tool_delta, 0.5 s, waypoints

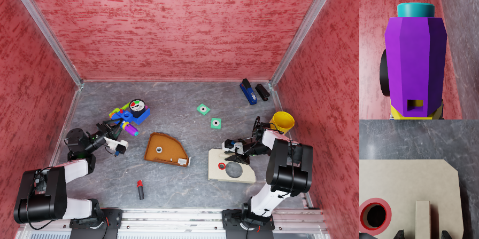R 214 878 342, -70 71 5, 8 1 100, 28. L -254 743 437, 69 8 72, -8 100 -4, 36. Camera 924, -1 85 52, 100 1 0

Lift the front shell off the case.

R504500473501499499501 L571517522498535500464
